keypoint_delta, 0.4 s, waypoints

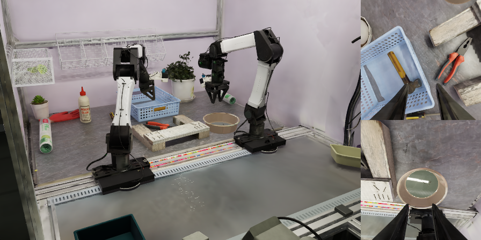R 173 449 1365, 0 100 0, 81 0 59, 44. L -138 445 1430, 37 91 19, 11 16 -98, 54. Camera 587, 0 38 93, 100 0 0

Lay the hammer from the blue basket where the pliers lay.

R500500500497500497504500503 L479522547522487567469482539
